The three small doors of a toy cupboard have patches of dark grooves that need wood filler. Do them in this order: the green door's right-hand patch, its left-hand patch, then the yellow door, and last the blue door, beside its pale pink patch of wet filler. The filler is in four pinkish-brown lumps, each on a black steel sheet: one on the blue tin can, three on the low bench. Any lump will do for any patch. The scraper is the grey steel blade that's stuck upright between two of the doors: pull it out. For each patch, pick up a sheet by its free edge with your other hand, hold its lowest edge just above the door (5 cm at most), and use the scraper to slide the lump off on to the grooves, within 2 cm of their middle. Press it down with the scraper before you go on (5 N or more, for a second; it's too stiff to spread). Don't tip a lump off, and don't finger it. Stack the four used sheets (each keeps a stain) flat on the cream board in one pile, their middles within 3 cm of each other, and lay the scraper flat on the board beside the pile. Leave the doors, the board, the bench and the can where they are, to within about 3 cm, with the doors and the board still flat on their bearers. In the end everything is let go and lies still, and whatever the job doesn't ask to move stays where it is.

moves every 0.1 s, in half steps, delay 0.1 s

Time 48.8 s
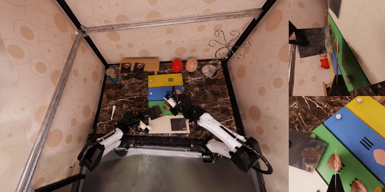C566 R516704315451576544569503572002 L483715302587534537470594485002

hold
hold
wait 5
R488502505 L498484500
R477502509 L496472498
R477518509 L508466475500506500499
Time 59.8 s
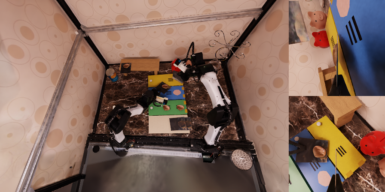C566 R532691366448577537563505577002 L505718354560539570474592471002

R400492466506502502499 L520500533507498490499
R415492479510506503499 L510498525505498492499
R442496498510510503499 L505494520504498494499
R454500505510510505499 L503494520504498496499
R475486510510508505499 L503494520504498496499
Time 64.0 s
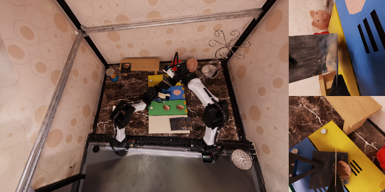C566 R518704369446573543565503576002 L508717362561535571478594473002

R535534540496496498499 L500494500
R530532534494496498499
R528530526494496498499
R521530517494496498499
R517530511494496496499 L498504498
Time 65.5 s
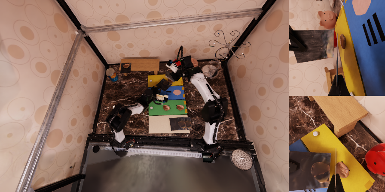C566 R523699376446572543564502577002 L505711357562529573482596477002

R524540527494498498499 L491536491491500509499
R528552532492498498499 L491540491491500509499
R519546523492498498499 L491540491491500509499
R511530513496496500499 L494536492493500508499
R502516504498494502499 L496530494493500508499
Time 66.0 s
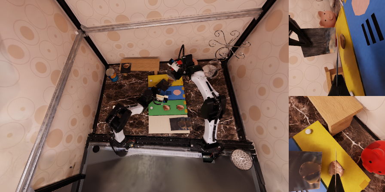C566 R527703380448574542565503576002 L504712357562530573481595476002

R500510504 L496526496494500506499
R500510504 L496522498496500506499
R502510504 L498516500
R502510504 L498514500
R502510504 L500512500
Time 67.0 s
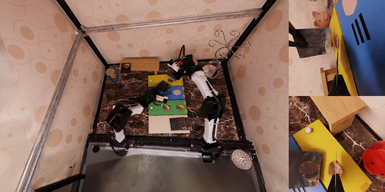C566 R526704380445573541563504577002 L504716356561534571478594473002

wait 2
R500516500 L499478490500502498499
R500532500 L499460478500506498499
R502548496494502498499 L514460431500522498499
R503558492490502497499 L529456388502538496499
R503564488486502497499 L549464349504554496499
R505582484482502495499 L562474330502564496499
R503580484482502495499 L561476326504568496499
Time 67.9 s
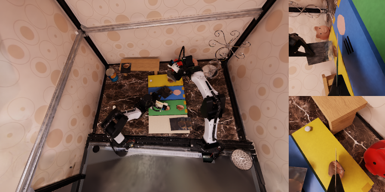C566 R527707380445573540563505578002 L508714336573537557471593476002

R503578484482502493499 L559472326504568494499
R505578484481502491499 L557472326503568492499
R507578484481502491499 L555474324502568492499
R505578484481502491499 L551478326502566494499
R505578484481502491499 L548480331502564494499
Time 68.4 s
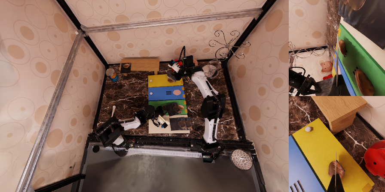C566 R527707380444573540563506578002 L519713302591536522465593490002

R507576486483504491499 L534496368502550494499
R507576486483504489499 L522516402500538496499
R507576486483504489499 L509528447500522494499
R505576484483504489499 L506536474502512494499
R505576484483504489499 L503518486502508492499
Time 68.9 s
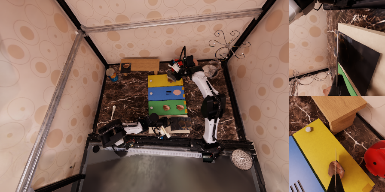C566 R527707380443572540562507578002 L524717285594535502465594498002

R505576484483504489499 L501506486500506496499
R505576484483504489499 L497504484498506500499
R505576484483504489499 L497504486498506500499
R505576484483502489499 L497506484496506506514
R505574484483502489499 L497508484497506512511
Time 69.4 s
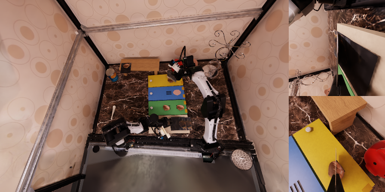C566 R527707380443572540562507578002 L525718285594533502467594499003

R504534494492504493499 L495512486496506528522
R502492502502504494499 L498504492498504538513
R502456502502504494499 L490492497500502540511
R502422502502504494499 L474496498501500544505
R502402500502504494499 L444512495498500536500
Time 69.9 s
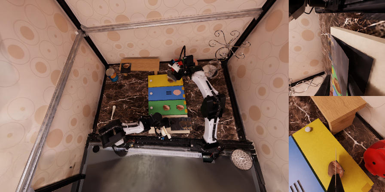C566 R527705381444573540563506577002 L525719284588548500452588499029

R500396494 L428518494498500526500
R507430447498504496499 L420480503498490502500
R514468405494506496499 L417446511501480484500
R525486354492510497499 L405438556506464476500
R524442344508514500499 L396448601510452473500
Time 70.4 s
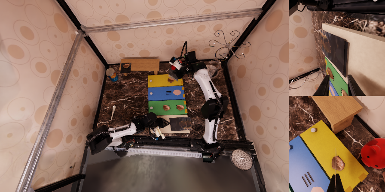C566 R530699373447577536564509576002 L512716284585553505447585497030

R523402352524516505499 L384470635511442479508
R520394365528516506499 L383480642513440481508
R518416395524516505499 L386472637517444479507
R515444419518514503499 L390466635519446479500
R509466459512512501499 L390462637523448479506
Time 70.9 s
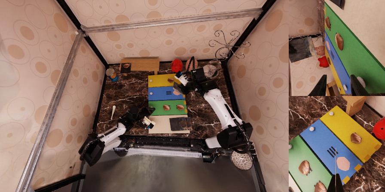C566 R535689341450576542569506572002 L483712316577541549462591483040

R505476482510508501499 L392464637523450479500
R502474498510506501499 L390466637523448479506
R500474498510506503499 L390460639525448476500
R500472498510504503499 L389446645531446476506
R500472498510504503499 L384432658535442478500
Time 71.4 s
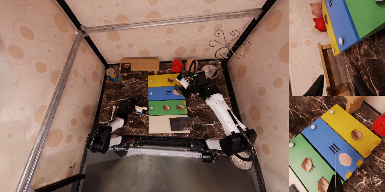C566 R536690339451576543571506570002 L459714342555532577477595477050

R500472498510502501499 L378424662539438478506
R498476498508502502499 L374428660537436480500
R498488500 L375438648533438480505
L378444636529440480500
L398450607525450482500
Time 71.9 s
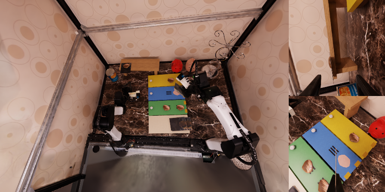C566 R535686339451573547572503569002 L437709373525514596492599487058

L417458581519458485500
L445468546513472489500
L463476524509482491500
L477480511508490494500
L483482509508492496500
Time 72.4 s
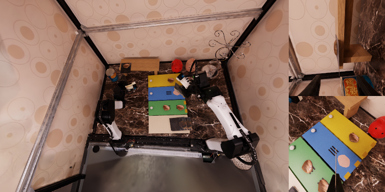C566 R535686339451573547572503569002 L428706382510508599498600492058

L485482509508494496500
L487482509506494496500
L488484507506496498500
L492486504
L496492502
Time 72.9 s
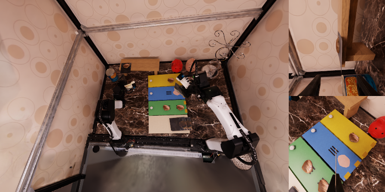C566 R535686339451573547572503569002 L426704383508505600500600495058

hold
hold
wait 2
L508524507504500500500
L515548517508498500500
L514546535506498500500
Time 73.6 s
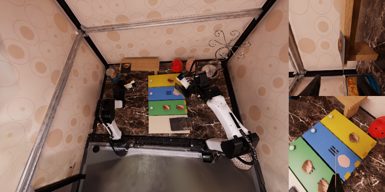C566 R535686339451573547572503569002 L426707384506503600500600497058

L513522547
L512482557508500500500
L510474564508500500500
L511502551
L511528541488502501500
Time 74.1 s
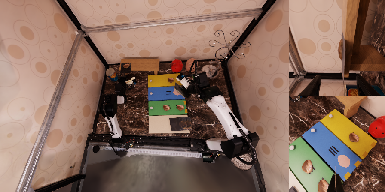C566 R535686339451574547572503569002 L426705396505495600500600505058

L511534521486502501500
L512526507486502501500
L512524499490502501460
L512522497490502501460
L512516497492502500468
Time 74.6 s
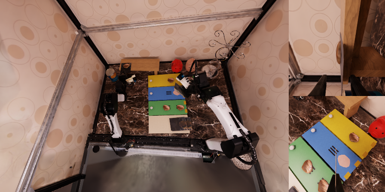C566 R535686339451574547572503569002 L426707399505498600500600502019

L512516497492502500488
L512516497494502500495
L510510497
L508506498
L504504498
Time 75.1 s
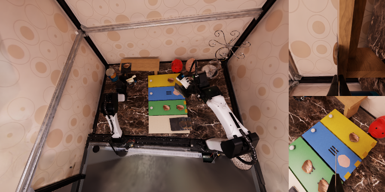C566 R535686339451574547572503569002 L427708399506501600500600499004

L500504498498500500496
L500504498
L500504498
L500506498
L500506498
L500484492
L499464486
L518446465496506500499
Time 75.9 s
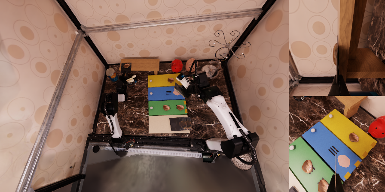C566 R535686339451574547572503569002 L428708398506502600500600498002

L535432446494512502499
L575438419494524504499
L604446403496534506499
L628460392496542506499
L633470388495544508499
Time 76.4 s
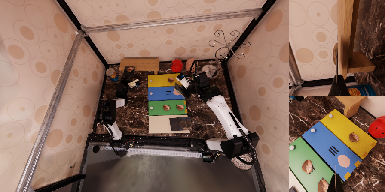C566 R535686339451574547572503569002 L438703383515512598498599489002

L629476388495544508499
L625476388496542506499
L621484390494542506499
L621492388492542506499
L621500388492542504499
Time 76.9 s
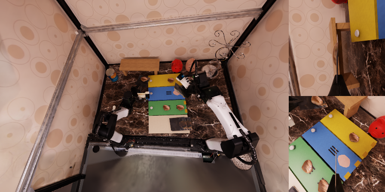C566 R535686339451574547572503569002 L468704357544524587488597480002

L619506388492540504499
L617514391492538504499
L612514393492536504499
R475498490 L593514416494528500499
R449496481 L575514441496520498499
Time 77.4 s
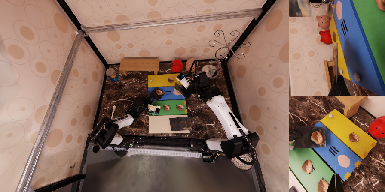C566 R535686339451574547572503569002 L494712332566535566475594475002

R404494468 L547518479500508494499
R376492464 L528528506502500494499
R382508477502510502499 L515506517505498492499
R402520498504514502499 L509486515507498492499
R431528520506518504499 L505484512506498494499
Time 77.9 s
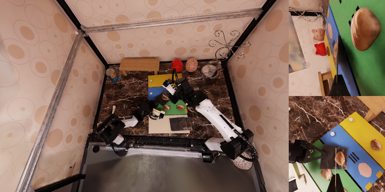C566 R512689328448576541566505575002 L499718329569537563473593474002

R446532527508518503499 L505486512506498494499
R470520526508516503499 L503486512506498494499
R485508519506512504499 L503484512506498494499
R497496518506510504499 L504484508506498496499
R503492516506510504499 L504484506504500496499
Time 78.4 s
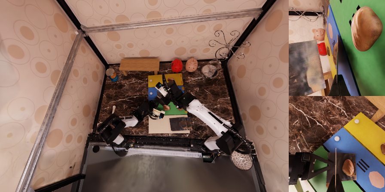C566 R503694330450575544569504572002 L499718329568536563474593475002

R503494514504508502499 L504484506504500496499
R503496512504508502499 L504486506504500496499
R502496508504506502499 L506486504
R502498506 L506488504
L504492504
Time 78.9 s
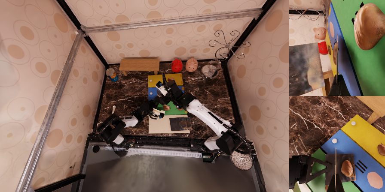C566 R503694332451574547572503569002 L499717330568535564475594476002

L504494502
R500496500
hold
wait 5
R502520494
R503544492
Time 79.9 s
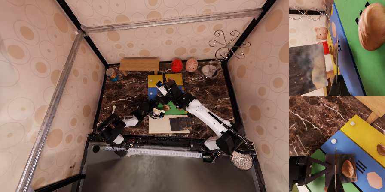C566 R503694332452574547572503569002 L500716330568534565476594476002

R505554490498498498499
R502544496
R500524498 L502492502
R500518496 L502488502
R510522501496498496499 L502486502504500496499
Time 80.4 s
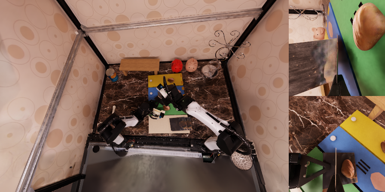C566 R504701332452573549573502569002 L499718330568537564474593474002

R518528507494498496499 L502486502
R527534514494498494499 L502488502
R533540520492496495499 L504488502
R536542524492496495499 L504490500
R536544526492494495499 L502494500
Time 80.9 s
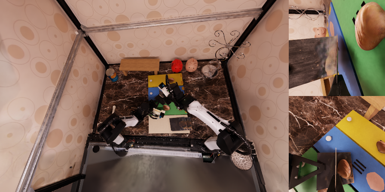C566 R508702335452572550574502567002 L500717330568535565475594475002

R534546526492492495499
R534546526492492495499
R532540526494492496499
R528532528496492498499
R526528524496492498499
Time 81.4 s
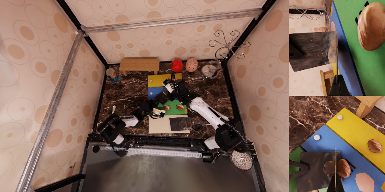C566 R515705342452572550574503567002 L500716330568534565476594476002

R523526523496492496499
R517522515496494496499
R511520511496494496499
R504514506496494496499 L492502493
R500510502496494496499 L483506485
